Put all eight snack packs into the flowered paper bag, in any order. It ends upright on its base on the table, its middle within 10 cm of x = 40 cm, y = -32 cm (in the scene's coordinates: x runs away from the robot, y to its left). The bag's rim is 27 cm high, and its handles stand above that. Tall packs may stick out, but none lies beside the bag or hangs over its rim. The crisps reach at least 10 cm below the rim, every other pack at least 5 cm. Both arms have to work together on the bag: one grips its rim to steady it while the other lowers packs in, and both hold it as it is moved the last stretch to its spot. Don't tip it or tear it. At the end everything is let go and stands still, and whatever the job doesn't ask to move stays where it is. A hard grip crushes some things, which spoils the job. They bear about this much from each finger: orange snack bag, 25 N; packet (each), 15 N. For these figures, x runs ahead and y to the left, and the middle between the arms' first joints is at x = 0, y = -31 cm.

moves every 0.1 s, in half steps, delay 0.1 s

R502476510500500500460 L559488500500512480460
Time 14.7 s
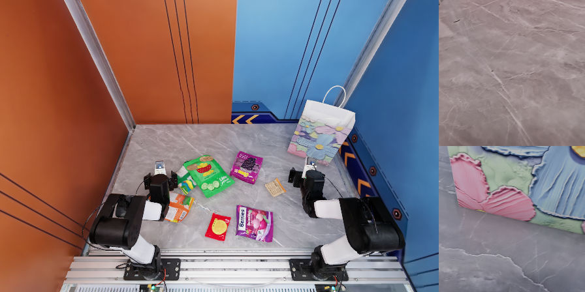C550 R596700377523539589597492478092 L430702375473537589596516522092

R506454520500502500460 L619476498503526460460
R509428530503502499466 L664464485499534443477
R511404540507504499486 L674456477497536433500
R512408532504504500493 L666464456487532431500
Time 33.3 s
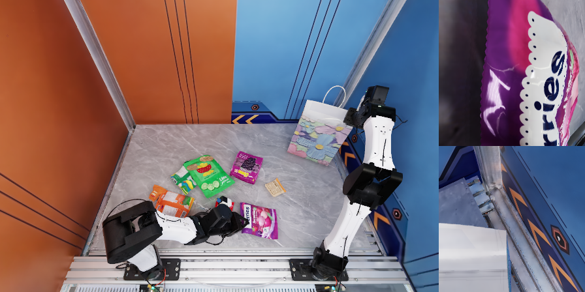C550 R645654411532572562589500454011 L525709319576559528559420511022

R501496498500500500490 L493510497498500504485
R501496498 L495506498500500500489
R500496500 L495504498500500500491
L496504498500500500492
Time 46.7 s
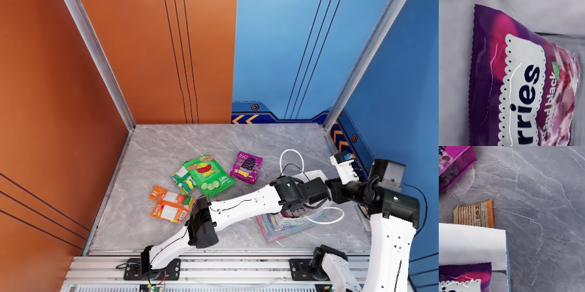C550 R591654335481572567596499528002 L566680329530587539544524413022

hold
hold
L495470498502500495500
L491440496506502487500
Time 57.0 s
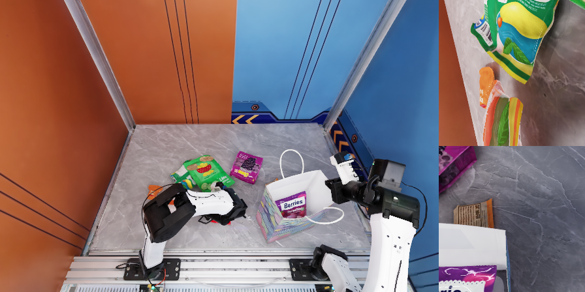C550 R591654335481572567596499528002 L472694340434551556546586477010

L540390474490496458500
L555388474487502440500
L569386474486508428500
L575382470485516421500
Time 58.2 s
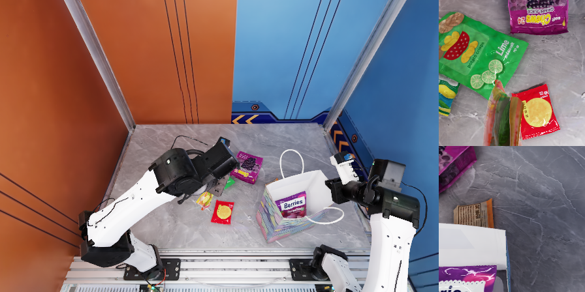C550 R591654335481572567596499528002 L499631328529578556587503451010

L629328450520572421500
L647340454522576426500
L665346459524578430500
L685376468525576439500
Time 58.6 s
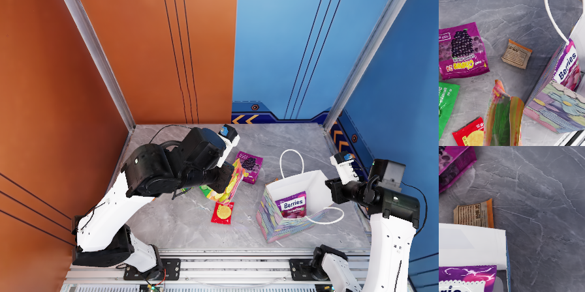C550 R591654335481572567596499528002 L512613322562564546569484429010

L694398472526576446500
L684418474526570452500
L671420475526564452500
L644422476525556454500
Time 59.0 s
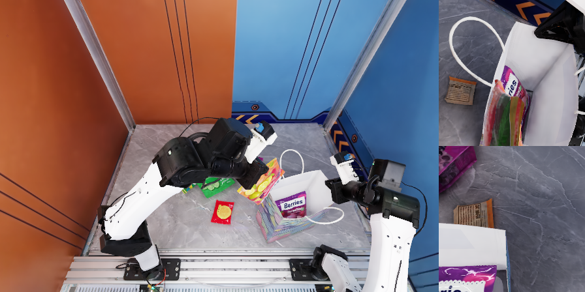C550 R591654335481572567596499528002 L535613321576558528546481413010

L627422475525552454500
L595426479520542459500
L571428479519532462500
L552428481515524465500
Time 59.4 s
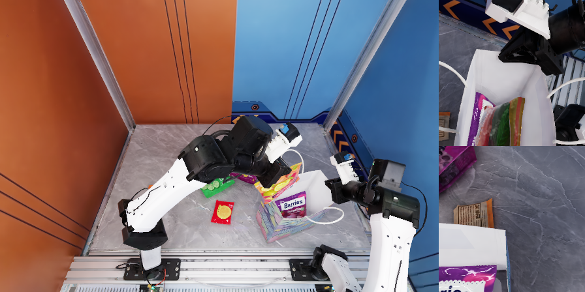C550 R591654335481572567596499528002 L546613320583553519533482407010

L543428482515520467500
L542430484515520467500
L540432485514520469500
L536434488512516468500
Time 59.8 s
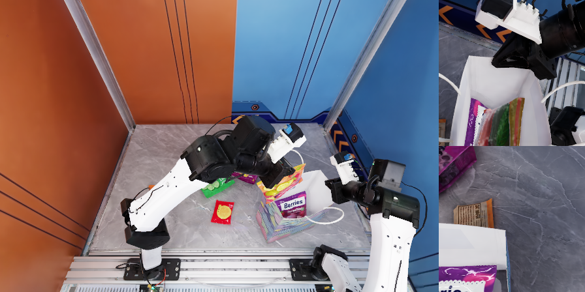C550 R591654335481572567596499528002 L547612319584552517529482406010

L532436492511512470500
L526438496510508472500
L519446502511504476500
L513460506508500482500
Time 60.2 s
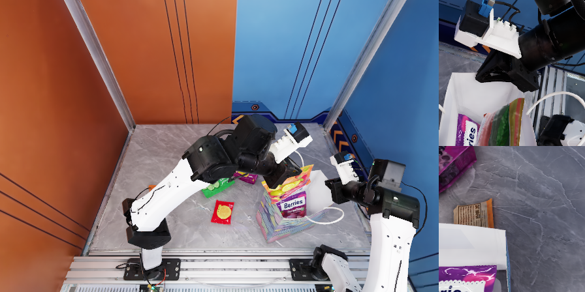C550 R591654335481572567596499528002 L550607317589545512522482404010

L508470508506498487500
L504480506504498491500
L500490504
L498496504
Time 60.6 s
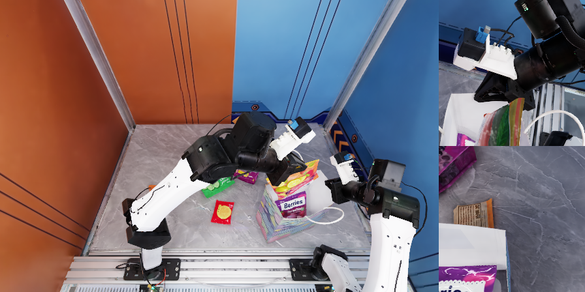C550 R591654335481572567596499528002 L552604317591539513521483404010

L497502503
L495504502
L495506502
L495504502
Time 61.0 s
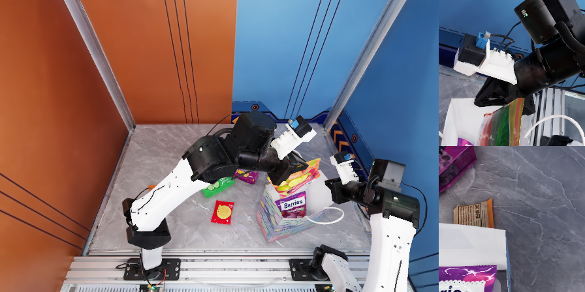C550 R591654335481572567596499528002 L552604318591539513521483404010

L493498501
L492494499
L494494499
L494494499
L494496499
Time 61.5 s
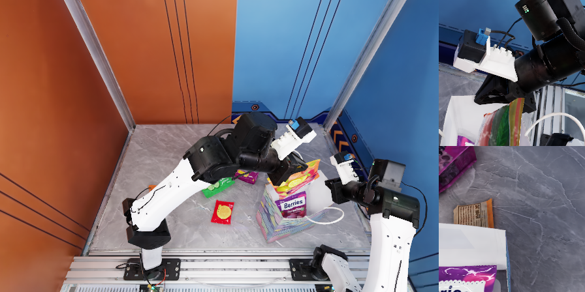C550 R591654335481572567596499528002 L552604318591539513521483404010

L496496500
hold
hold
hold
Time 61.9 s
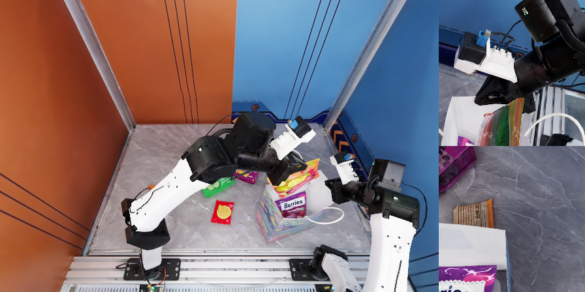C550 R591654335481572567596499528002 L552604317591539513521483404010

L518524504489506504500
L537548510478510506500
L552572512475512511500
L566596518476512515500
L558586517480510515500
L555588514482508516500
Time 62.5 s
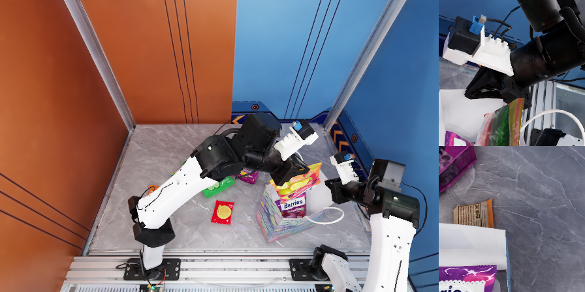C550 R591654335481572567596499528002 L557612319589544506518476405010

L552588512484506517500
L542574510485504513500
L545586511484506517500
L547598508483506519500
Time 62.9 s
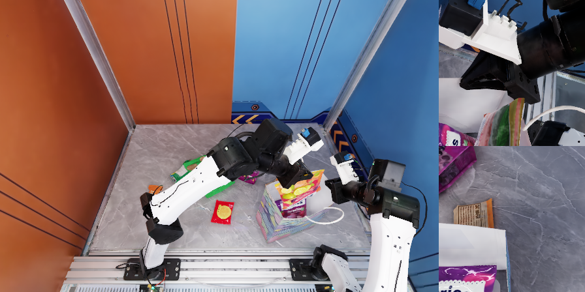C550 R591654335481572567596499528002 L562620320587549503519472406010

L542586508486506518500
L541596505485506520500
L541600501485506520500
L532582497486506516500
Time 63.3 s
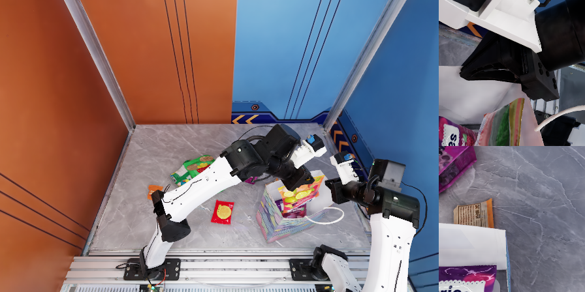C550 R591654335481572567596499528002 L566630322583556501521470407010

L534594498485506520500
L538610497483506523500
L535602496486506522500
L534608493485502524500
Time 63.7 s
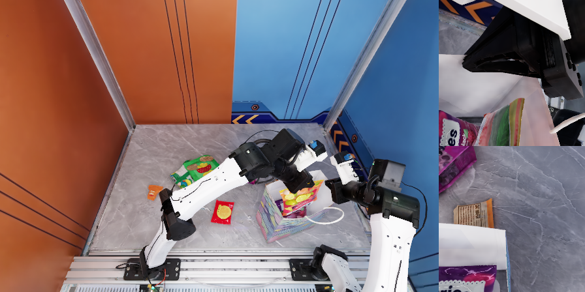C550 R591654335481572567596499528002 L570640323579561498523468408010

L529604489487500525500
L520582489489500519500
L518594493492496523500
L514604498493492525500
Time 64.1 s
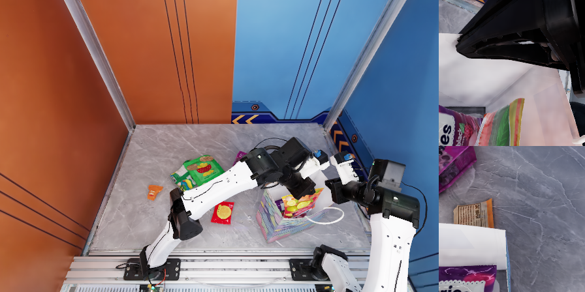C550 R591654335481572567596499528002 L573648322575566497525467409010

L511616496493494530500
L507622494494496532500
L506600496495498526500
L498598495497500527500
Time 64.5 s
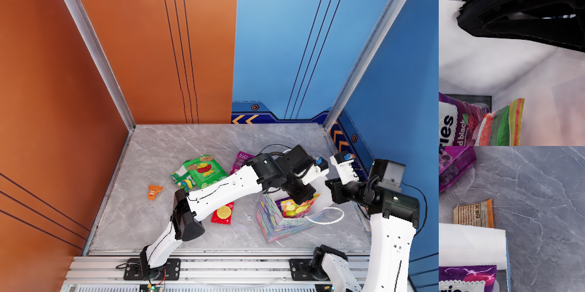C550 R591654335481572567596499528002 L574657322570572499530470410010

L492592494496502529500
L492588492497502527500
L491584496501500527500
L491576500506496527500
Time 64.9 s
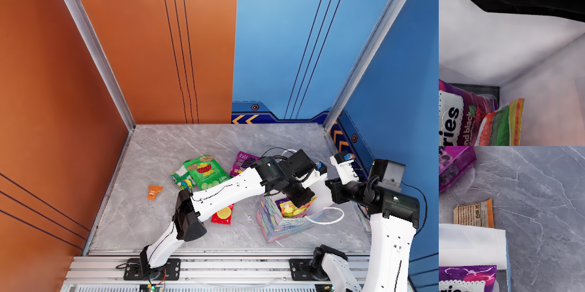C550 R591654335481572567596499528002 L573662322566575501533472410010

L489570506510494526500
L489566510513490525500
L486564516515488524500
L483564523517484525500
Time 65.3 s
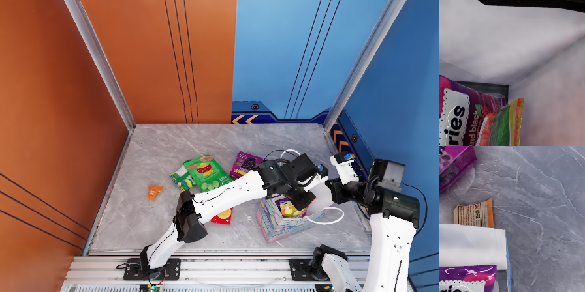C550 R591654335481572567596499528002 L574663322563577507536479409010

L483560529520482524500
L483552534522480520500
L482546531518484519500
L480544530513486519500
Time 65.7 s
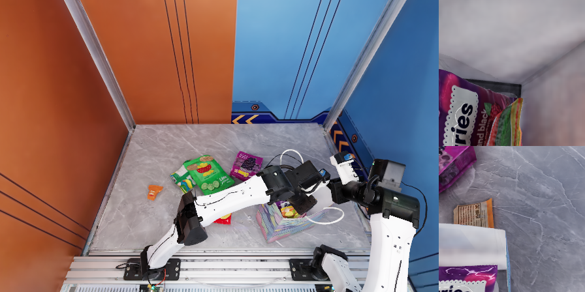C550 R591654335481572567596499528002 L574666322560579515539487409010

L477536532510486517500
L476534529508488517500
L477534527506488516500
L477534527506490516500
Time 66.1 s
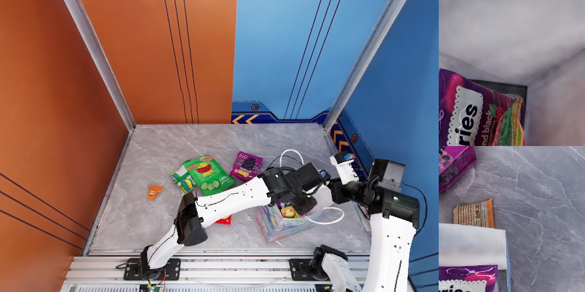C550 R591654335481572567596499528002 L574666322559579517541489409010

L479534523506492516500
L481532518504492515500
L483532514501494513500
L484530511500496511500
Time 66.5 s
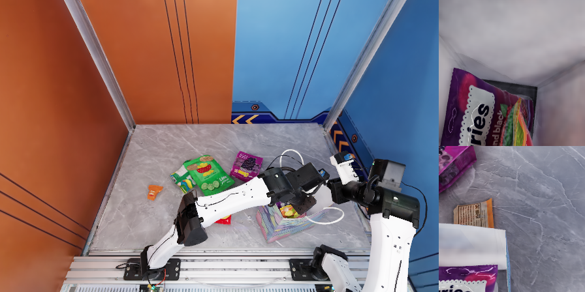C550 R591654335481572567596499528002 L573666324557579521544492410010

L488530508498498510500
L489528504498500510500
L490524498496500509500
L492522494496502509500
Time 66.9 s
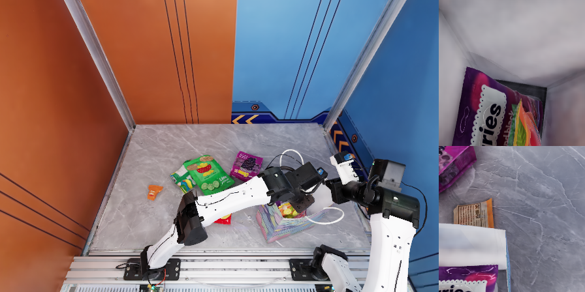C550 R591654335481572567596499528002 L573667326556579523545494411010

L492522492497502507500
L495520491495502507500
L496520489495502507500
L496516489495502507500
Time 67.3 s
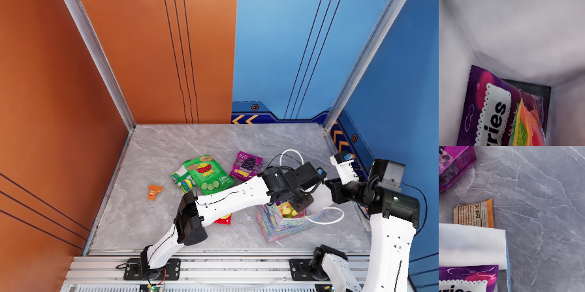C550 R591654335481572567596499528002 L572668327555580524546495411010

L497516488496502505500
L499514488496504505500
L500512489496504505500
L500512489497502503500
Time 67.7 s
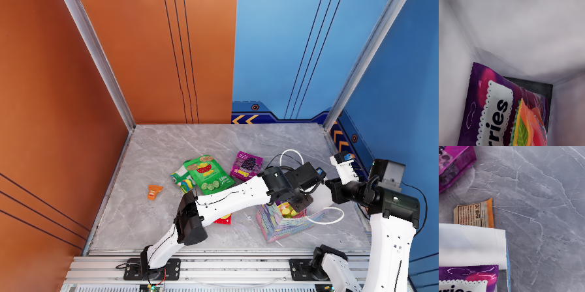C550 R591654335481572567596499528002 L571669327554581524546495411010

L504508491
L506504492
L506504492
L506504492
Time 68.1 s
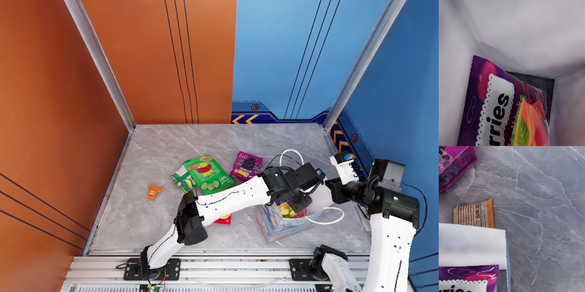C550 R591654335481572567596499528002 L571669327553582523546496411010

L505504493
L504502495
L503502497
L503500499
L503500499
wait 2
L503498499498500499521
L503498499498500499521
